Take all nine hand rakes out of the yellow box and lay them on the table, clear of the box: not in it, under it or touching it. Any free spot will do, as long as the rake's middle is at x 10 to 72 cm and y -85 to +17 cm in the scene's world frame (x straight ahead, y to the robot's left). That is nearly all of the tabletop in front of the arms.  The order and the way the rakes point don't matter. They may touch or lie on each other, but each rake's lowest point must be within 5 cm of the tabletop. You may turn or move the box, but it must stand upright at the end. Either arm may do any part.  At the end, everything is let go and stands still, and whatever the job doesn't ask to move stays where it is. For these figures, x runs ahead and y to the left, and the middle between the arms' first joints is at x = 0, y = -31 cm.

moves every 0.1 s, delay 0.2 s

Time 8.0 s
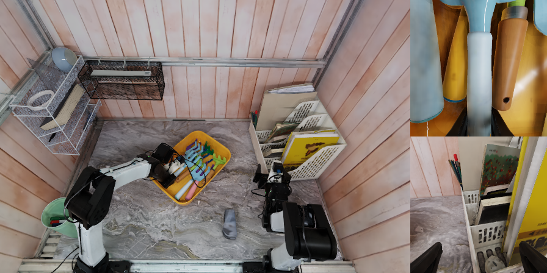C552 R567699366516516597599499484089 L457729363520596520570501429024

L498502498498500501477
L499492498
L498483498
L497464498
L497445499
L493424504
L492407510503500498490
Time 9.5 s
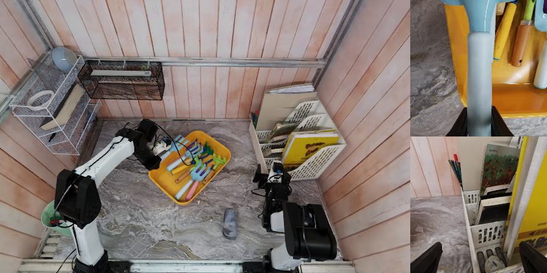C552 R567699366516516597599499484089 L443704368514598514571500430024

L508473509508501494490
L508473509508501494490
L507476508507501495490
L505479506506500496490
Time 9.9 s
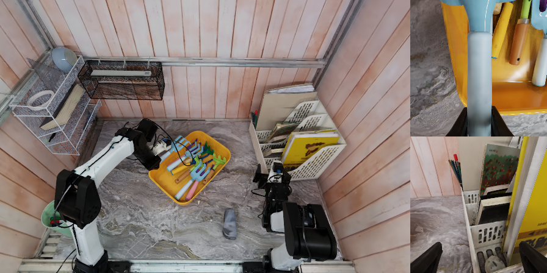C552 R567699366516516597599499484089 L443703368515598513570499429024

L503485503504500497490
L501493501
hold
L499502500
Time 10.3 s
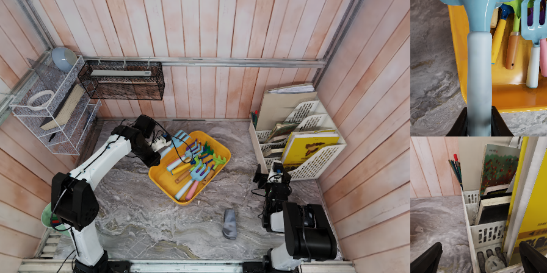C552 R567699366516516597599499484089 L445697370519597518570500428024

L499503500
L499503500
L499503500
L500503500
L500503500
L500503500
L499503500
L500502500
L492502504500495501490
L484501507500489501490
L465499516500476501490
L447497525500463501490
L431500533500452502490
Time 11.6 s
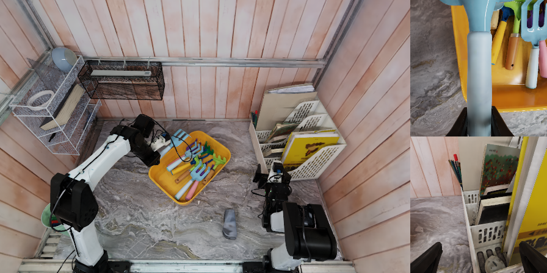C552 R567699366516516597599499484089 L443697370519596519573499431024

L425504537500447502490
L446534526497459502490
L467560514495473502490
L486576504495486502490
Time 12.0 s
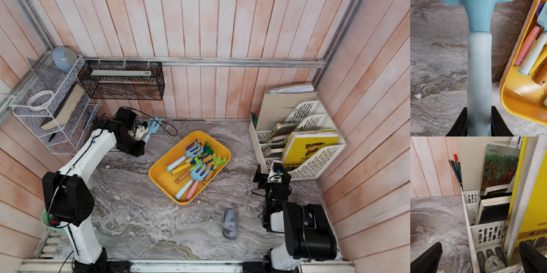C552 R567699366516516597599499484089 L423695381509596527595499469024

L497581502496493502490
L498567506499496502490
L499552510502497502490
L499536510503498502490
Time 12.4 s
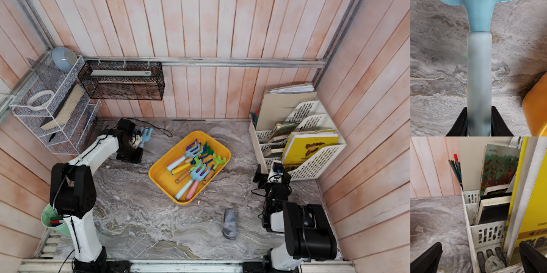C552 R567699366516516597599499484089 L418717380505598519599498484024

L499527508503498502490
L499520504502498502490
L498516501
L498514498499499503490
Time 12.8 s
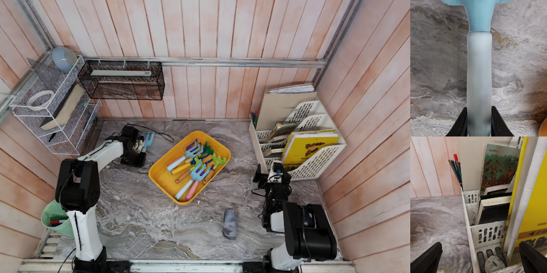C552 R567699366516516597599499484089 L418726383505598521599498485024

L498514497498499503490
L498513496498499503504
L498512495498499503500
L497511495498499503522
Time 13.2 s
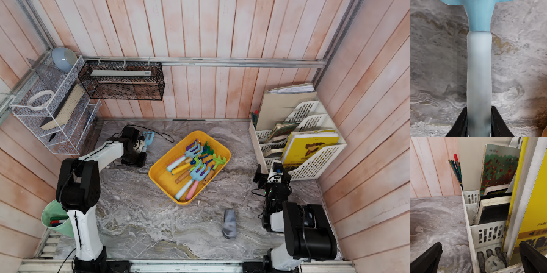C552 R567699366516516597599499484089 L418727384505597523599498486024

L497511495498499502522
L497511494497499502514
L497512494497499502500
L497512493497499503500
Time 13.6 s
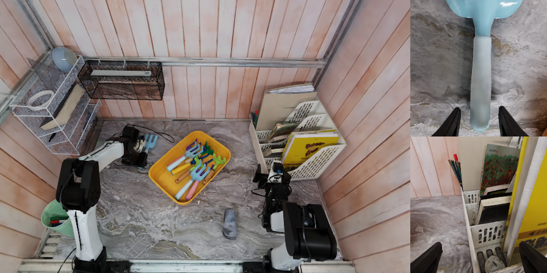C552 R567699366516516597599499484089 L418727384505597524599499485044

L497511493497499502500
L498509494497499502500
L499505498
L500502499
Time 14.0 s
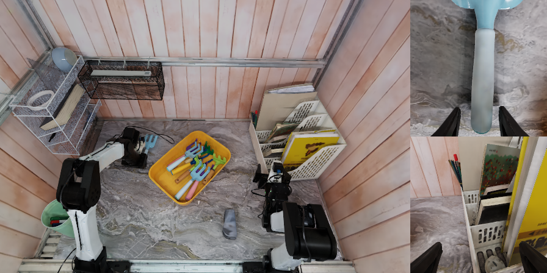C552 R567699366516516597599499484089 L418729383503597523599500486045

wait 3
L500492500
L500484500
L501462500
L502440501
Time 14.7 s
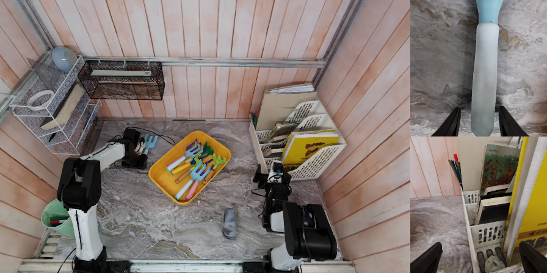C552 R567699366516516597599499484089 L417730383502598521599500486045

L515424492502505499500
L527415479503510499500
L545432458501517500500
L556455445499521500500
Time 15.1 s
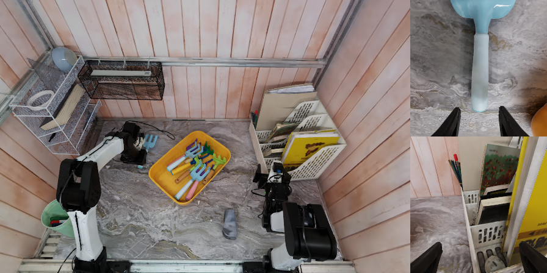C552 R567699366516516597599499484089 L418722383502598520599501486045

L560478438497524501500
L559494435496525501500
L554496442497524501500
L552492448500522500500
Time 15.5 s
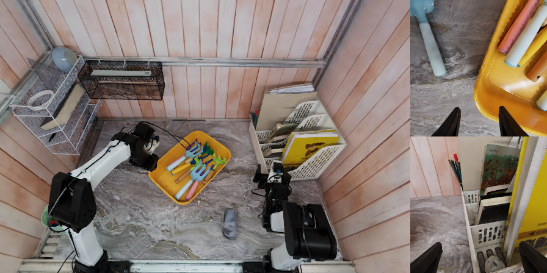C552 R567699366516516597599499484089 L439706366506598518593501463045

L545488459502519498500
L538488465502516498500
L525488477502510498500
L517489484502507498500
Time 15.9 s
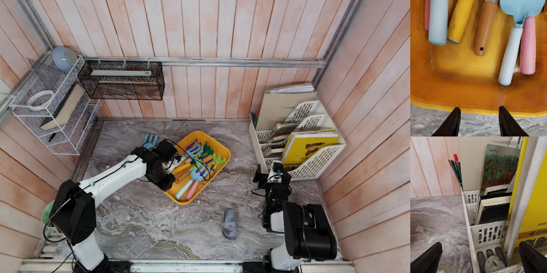C552 R567699366516516597599499484089 L457708347508599512580501440045

L506489492502503498500
L501489496
L498489499502500498500
L498489499502500498500
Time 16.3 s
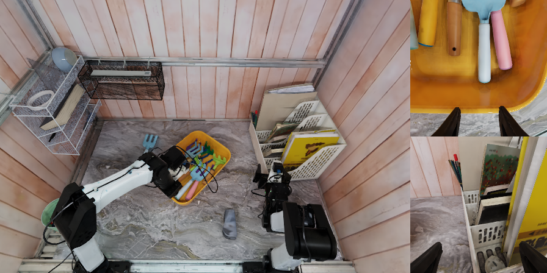C552 R567699366516516597599499484089 L463708342509599511575501434045

L499489499502500498500
L499488499502500497500
L499489499
L499493499
L499498499
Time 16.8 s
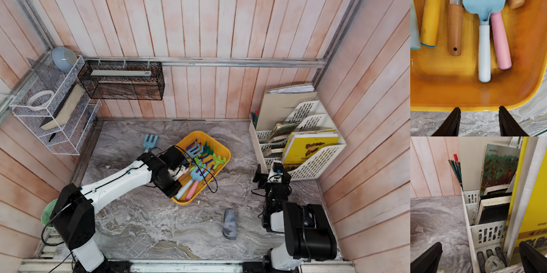C552 R567699366516516597599499484089 L463706342510599513575501434045

L499502499
L499502499
hold
hold
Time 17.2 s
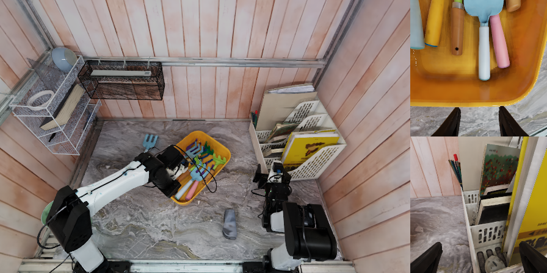C552 R567699366516516597599499484089 L462705342511598514575501434045

L503509501499500501500
L505517502499499501500
L508533504498498502500
L511548507497497502500
L512552507497497502500
L511548507
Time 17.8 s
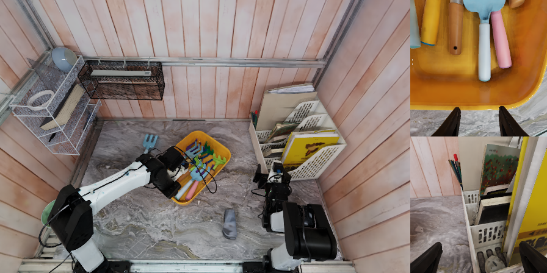C552 R567699366516516597599499484089 L462709342509599512576501435045

L510538508
L506535505
L503532501
L501529498498499502500
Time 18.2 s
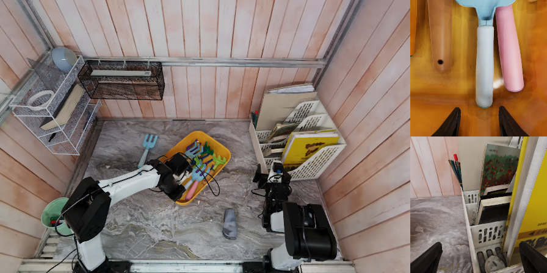C552 R567699366516516597599499484089 L465722344510599512576501436045

L499524495497499503493
L498521492496499504493
L496519490495499504500
L496517490495499504500
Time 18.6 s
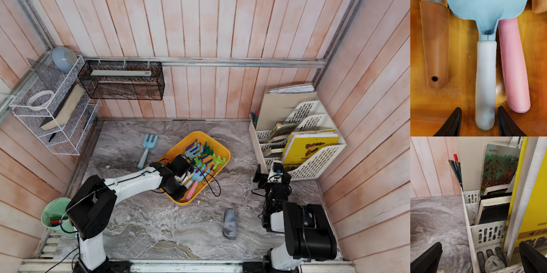C552 R567699366516516597599499484089 L467726346512598515577501436040

L495517490495499504500
L495516489494499504500
L495516489494499504500
L494515489494499504500
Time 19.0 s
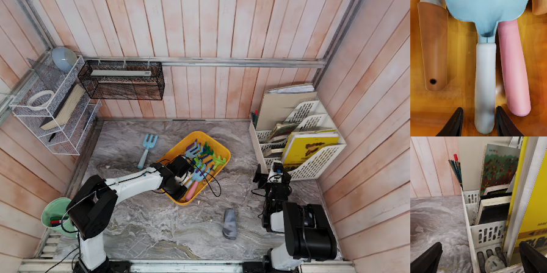C552 R567699366516516597599499484089 L468726347512598516577501436038

L493512489495500504500
L493509490495500504500
L495503493497500503500
L495502494497500502500
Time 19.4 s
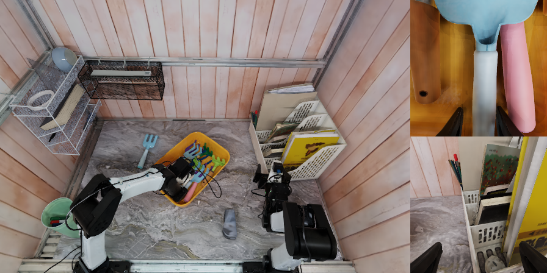C552 R567699366516516597599499484089 L467729346510599514577501436038

L495502494497500502500
L495503494497500502500
L495502494497500502500
L495503494497500502500
L495503494497500502500
L495503494497500502500
L495502494497500502500
L495502494497500502500
L495502494497500502500
L495503494497500502462
L495503494497500502462
L495503495498500502478
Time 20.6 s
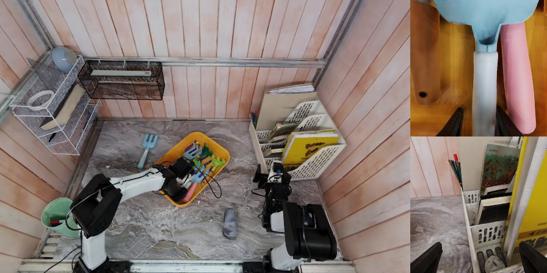C552 R567699366516516597599499484089 L467729346510599514577501436038

L495502495498500502478
L495502495498500502478
L495493495498500502490
L494484494498500502490
L494466495498500503490
L494447496498500502490
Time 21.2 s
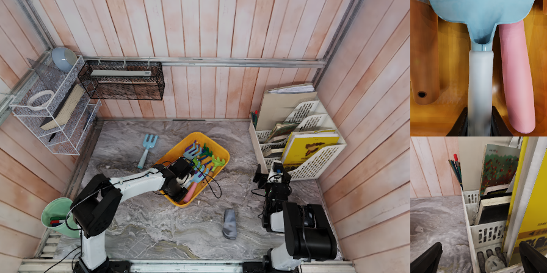C552 R567699366516516597599499484089 L467729345510599513577500436023

L497427504
L503410514504500497490
L497410518508500494490
L488418515510501493490
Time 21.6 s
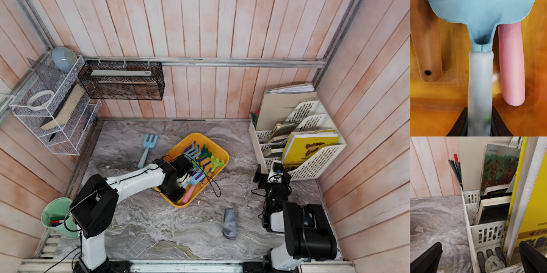C552 R567699366516516597599499484089 L464724341502600504577501436023

L480439509509501493490
L483454509510502493490
L497466514511502492490
L506472517512503491490
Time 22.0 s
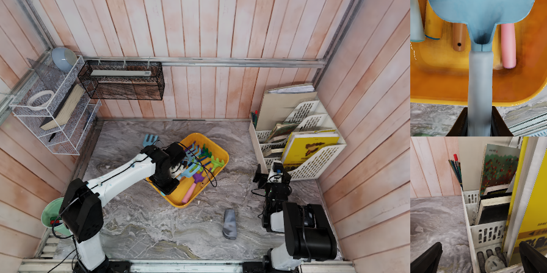C552 R567699366516516597599499484089 L459706341500600501578501438023

L511475519513503490490
L512476521514502490490
L512476522514502490490
L513475523514502490490
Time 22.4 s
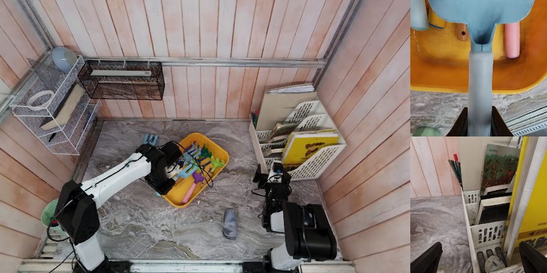C552 R567699366516516597599499484089 L455703339498600498578500437023

L513476522514501490490
L512481520512501492490
L510488516508501494490
L507495511505500497490
